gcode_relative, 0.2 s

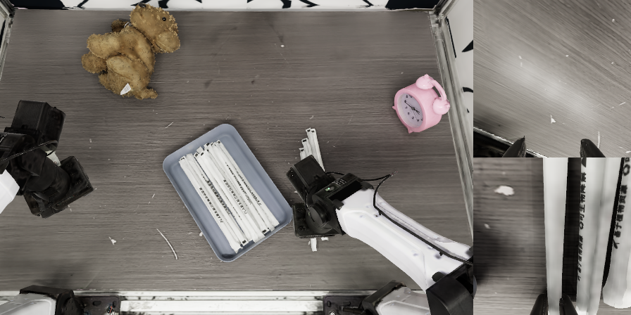R 176 -194 14, -3 -1 -100, 6 -100 1, 8. L 216 282 121, -2 0 -100, 54 -84 -1, 40. Camera 52 -29 843, 32 0 -95, 0 -100 0

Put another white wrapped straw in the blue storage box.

T1 G91 G1 X-0.4 Y9.9 Z21.8 A0.0 B0.0 C0.0 S5.9
T2 G91 G1 X0.0 Y0.0 Z0.0 A0.0 B0.0 C0.0 S40.2
